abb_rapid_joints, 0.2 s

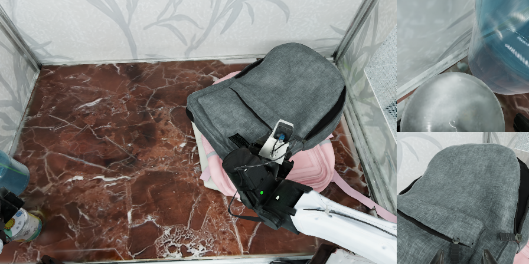R joints 47 72 34 -3 68 41, 298 -218 188, 86 -45 -26, -47 -88 -4, 37. L joints 50 61 21 -10 -2 -4, 174 518 70, 39 52 -76, 81 -59 2, 93. Camera -7 -26 789, 48 0 -87, -4 -100 -2
T_ROB_R: MoveAbsJ [46.6,71.8,34.3,-3.1,68.3,41.3], vmax, fine, tool0;
T_ROB_R: g_MoveTo 36.8;
T_ROB_L: MoveAbsJ [50.4,60.8,21.4,-9.6,-1.8,-3.8], vmax, fine, tool0;
T_ROB_L: g_MoveTo 92.7;

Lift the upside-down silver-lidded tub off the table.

T_ROB_R: MoveAbsJ [48.4,69.2,38.9,-12.3,70.7,41.7], vmax, fine, tool0;
T_ROB_R: g_MoveTo 37.9;
T_ROB_L: MoveAbsJ [50.9,62.6,22.1,-8.0,-2.3,-3.6], vmax, fine, tool0;
T_ROB_L: g_MoveTo 92.9;
